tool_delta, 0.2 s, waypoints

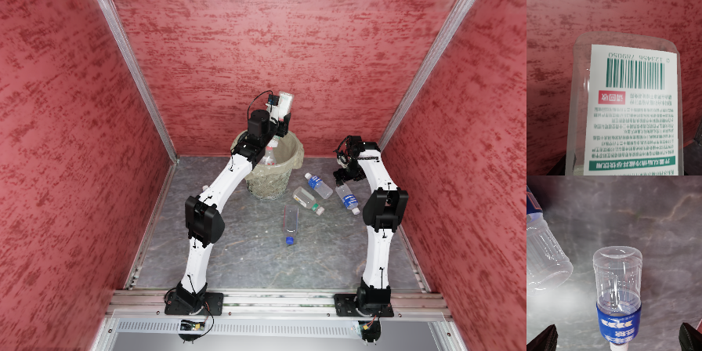R 401 776 603, 13 98 14, 95 -16 25, 86. L 75 474 690, 46 1 89, 89 -2 -46, 57. Camera 903, 1 77 63, 100 -1 0

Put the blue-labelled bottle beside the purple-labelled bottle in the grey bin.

R482502513500490499501 L530506498496514502461
